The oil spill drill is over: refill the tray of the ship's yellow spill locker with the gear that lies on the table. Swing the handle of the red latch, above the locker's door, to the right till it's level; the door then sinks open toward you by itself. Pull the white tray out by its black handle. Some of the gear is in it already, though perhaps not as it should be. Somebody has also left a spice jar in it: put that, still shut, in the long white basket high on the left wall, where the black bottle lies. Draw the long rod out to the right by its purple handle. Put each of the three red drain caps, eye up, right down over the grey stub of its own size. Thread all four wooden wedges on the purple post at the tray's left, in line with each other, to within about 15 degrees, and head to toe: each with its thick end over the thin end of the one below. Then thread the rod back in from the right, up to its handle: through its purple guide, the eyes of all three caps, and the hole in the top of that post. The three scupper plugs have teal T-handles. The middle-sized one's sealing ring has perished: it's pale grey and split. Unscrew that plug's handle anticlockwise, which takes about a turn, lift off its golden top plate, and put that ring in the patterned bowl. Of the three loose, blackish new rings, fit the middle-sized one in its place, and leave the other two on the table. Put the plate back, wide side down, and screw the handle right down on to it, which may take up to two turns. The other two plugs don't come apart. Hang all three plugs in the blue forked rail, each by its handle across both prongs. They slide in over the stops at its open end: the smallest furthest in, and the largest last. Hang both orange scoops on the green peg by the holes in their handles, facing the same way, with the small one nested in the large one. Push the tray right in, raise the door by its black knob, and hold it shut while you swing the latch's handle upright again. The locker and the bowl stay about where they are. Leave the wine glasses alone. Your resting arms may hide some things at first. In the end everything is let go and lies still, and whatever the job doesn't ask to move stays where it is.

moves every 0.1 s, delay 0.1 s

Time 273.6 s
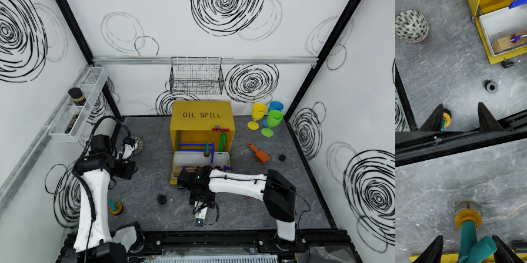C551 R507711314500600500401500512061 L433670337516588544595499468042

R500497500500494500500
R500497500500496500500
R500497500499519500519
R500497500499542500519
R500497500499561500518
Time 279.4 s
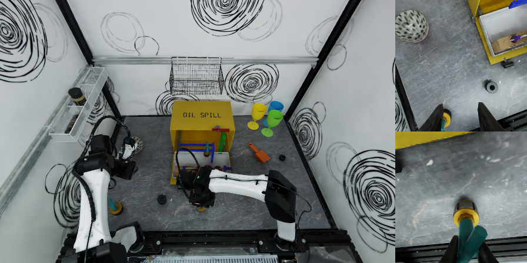C551 R506709314500600499600500493024 L433670337516588544595499468042

R500503500500425500500
R500503500501422500500
R500503500500421501500
R500503501501421501500
R500503501501421501500
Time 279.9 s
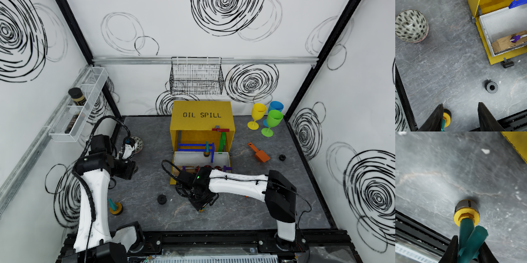C551 R506709313500600499570501572024 L433670337516588544595499468042

R500503501501421501500
R500503501501420501500
R500503501500420501500
R500503501500420501500
R500503501501420501500
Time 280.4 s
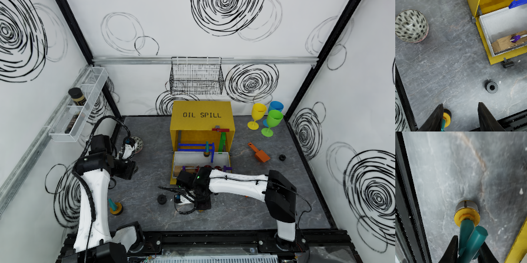C551 R506709313500600499484501599024 L433670337516588544595499468042

R500503501501420501500
R500503502500421501500
R500503501500421501500
R500503501500420501500
R500503501500442501538
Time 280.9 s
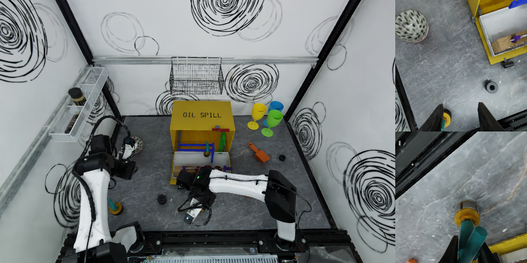C551 R507709313500600499411501546024 L433670337516588544595499468042

R499503501500463500538
R499503502500481500520
R499503502500489500500
R500503501500494500500
R501504501500496500500
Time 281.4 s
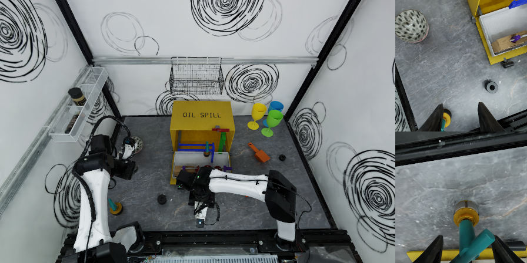C551 R506709313500600499400500509061 L433670337516588544595499468042

R501504501499519499519
R501504501499542499519
R501504500499561499519
R502504500499572499510
R502504500499577499505
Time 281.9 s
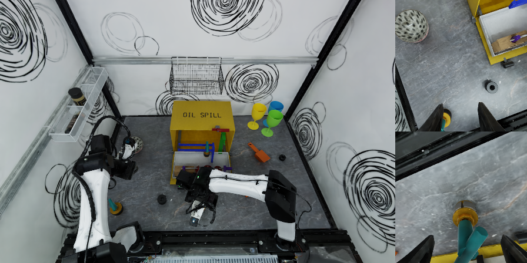C551 R506709313499600500408500539086 L433670337516588544595499468043

R502504500499579498500
R502504500499580498500
R502504500499581499500
R503504500498582499500
R503504500498582499500
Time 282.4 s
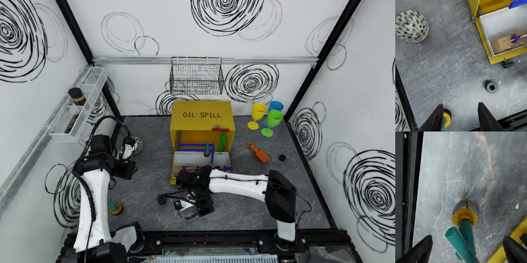C551 R506709314499600500474500596089 L433670337516588544595499468043

R503504499498582499500
R503504499498582498500
R503504499498582498500
R502504499498582499500
R502504499498582499500
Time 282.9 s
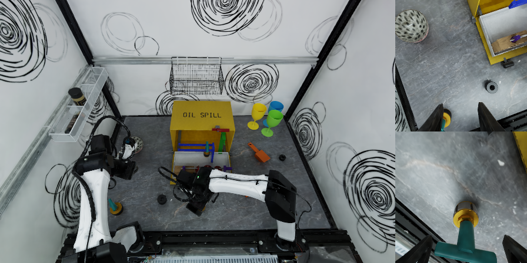C551 R506709314500600500562500578089 L433670337516588544595499468043

R502504499499582499500
R502504499499582499500
R502504499499582499500
R501504499499560499500
R501504499499539499500
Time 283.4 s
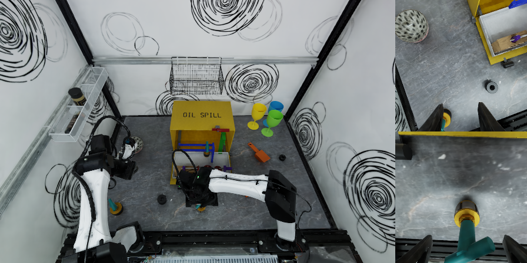C551 R506709314499600499600501505089 L433670337516588544595499468043

R501504499499521499500
R501504499499512499500
R501504499499508499500
R501504499499506499500
R501503499500504499500
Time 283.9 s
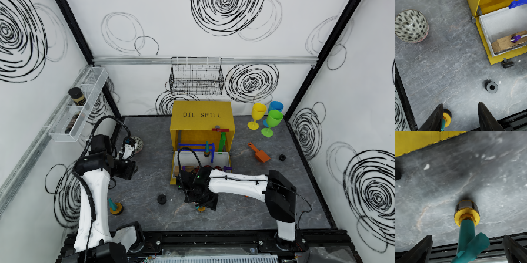C551 R506709314499600499597500475089 L433670337516588544595499468043

R501502500
hold
hold
hold
hold
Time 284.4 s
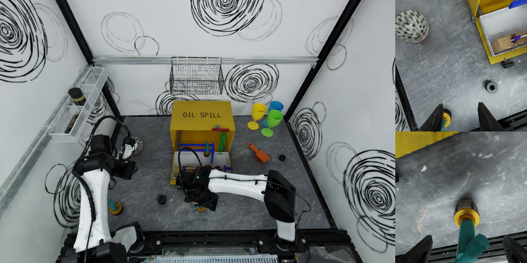C551 R506710314500600498596500471089 L433670337516588544595499468043

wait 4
R501503499500499500481
R501505498500499500481
R501504498500500500460
R500502499500500500460
R499500500500500500468
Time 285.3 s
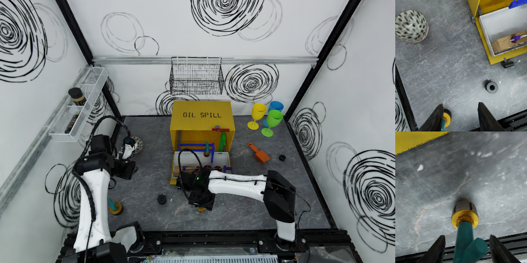C551 R506711313500600498596499472046 L433670337516588544595499468043

R500500500500500500488
hold
hold
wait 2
R500499500500478500500
R500499500500457501500
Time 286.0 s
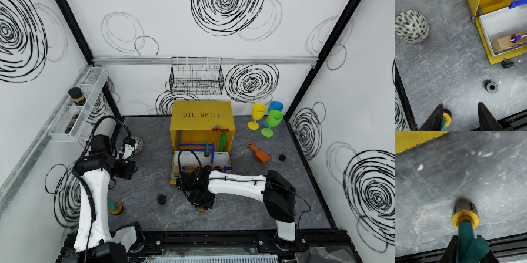C551 R506711313500600498596499473025 L433670337516588544595499468043

R500499500501439501500
R500500500501430501500
R500499500501426501500
R500499501501423501500
R500499501500422501500
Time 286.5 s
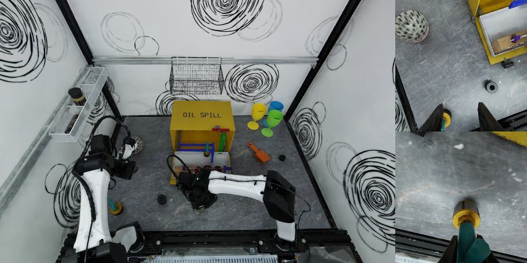C551 R506711313501600498591500542025 L433670337516588544595499468043

R500499501500421501500
R500499500500421501500
R500499500500421501500
R500499500500456501500
R500499500499490501500
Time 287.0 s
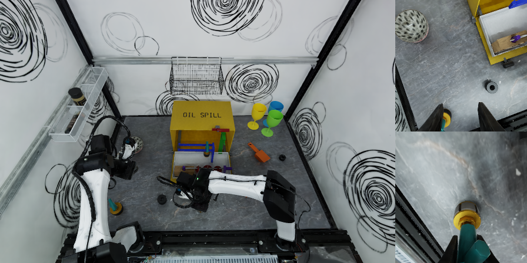C551 R506711313501600499524500597025 L433670337516588544595499468043

R499499499499504501500
R499499499499506501500
R499499499499504501500
hold
hold
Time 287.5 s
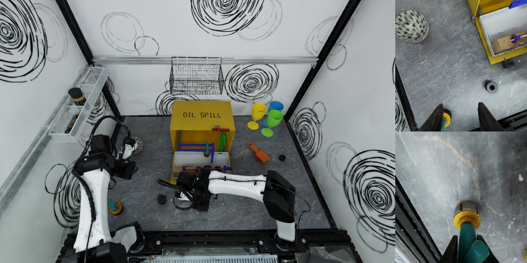C551 R506711313501600499520500598025 L433670337516588544595499468043

hold
hold
R500499500499501501484
R500499500500500501484
R500499500500500501489
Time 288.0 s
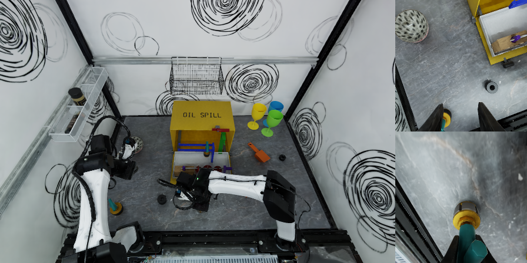C551 R506711313501600499521500598021 L433670337516588544595499468043

R500499500500500501489
R500499500500500501489
hold
hold
hold
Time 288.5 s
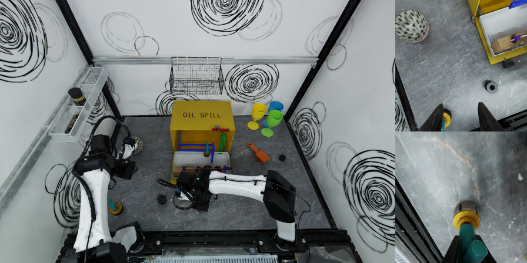C551 R506711313501600500521500598021 L433670337516588544595499468043

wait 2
R500497499
R501496499499500499490
R502492499
R503489498499499498490
R503484497498499497490
R504480498498499497490
R501476500
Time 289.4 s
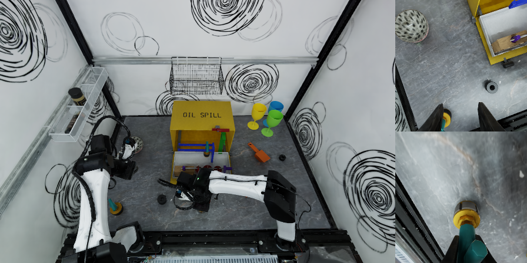C551 R507711313502600499521501598021 L433670337516588544595499468043

R500476500
R498478501501499501490
R496481502
R497485502
R496486502
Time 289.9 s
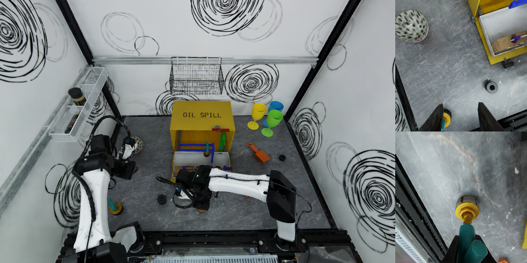C551 R507706312504600498521502598021 L433670337516588544595499468043

R496488502
R497489502
R496489503
R496489503
R497490502
